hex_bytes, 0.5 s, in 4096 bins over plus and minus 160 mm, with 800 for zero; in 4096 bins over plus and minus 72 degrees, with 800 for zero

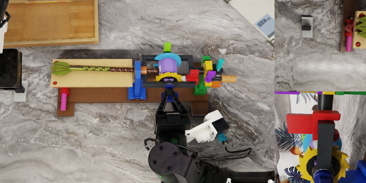R 86 711 264, -2 16 99, 2 99 -16, 20. L -235 622 268, 0 97 22, 100 -1 2, 43. Camera 834, 2 93 36, 100 -3 0

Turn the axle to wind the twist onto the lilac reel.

7F07FA8027FE7FA805FFF7FF8058158017F8802888
